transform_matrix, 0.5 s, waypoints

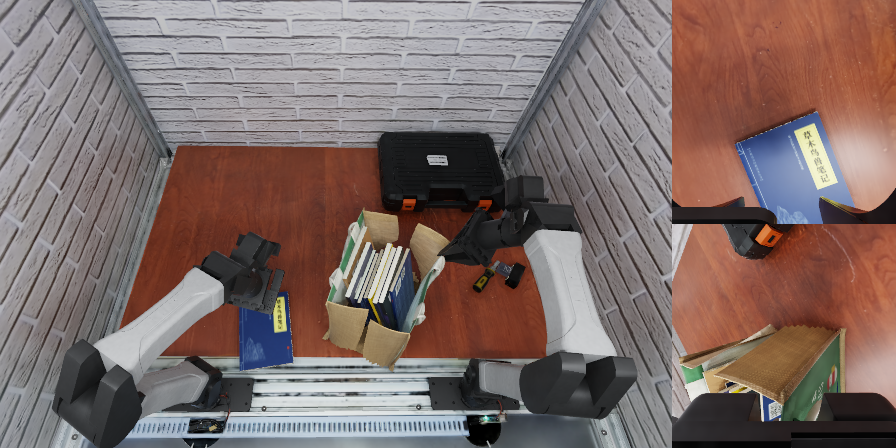R 244 -221 232, 34 45 -83, -47 -68 -56, 11. L 180 207 93, 30 -5 -95, -24 -97 -3, 72. Camera -118 25 928, 54 -1 -84, -1 -100 1
right matrix: 0.816 -0.471 0.335 0.244 -0.578 -0.678 0.454 -0.221 0.014 -0.564 -0.826 0.232; gripper: 0.011
left matrix: 0.923 -0.243 0.297 0.180 -0.240 -0.970 -0.048 0.207 0.300 -0.027 -0.954 0.093; gripper: 0.072

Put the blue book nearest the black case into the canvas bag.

right matrix: 0.806 -0.494 0.327 0.245 -0.592 -0.670 0.448 -0.221 -0.002 -0.554 -0.832 0.230; gripper: 0.000
left matrix: 0.487 -0.773 0.406 0.106 -0.782 -0.593 -0.192 0.206 0.390 -0.224 -0.893 0.099; gripper: 0.071
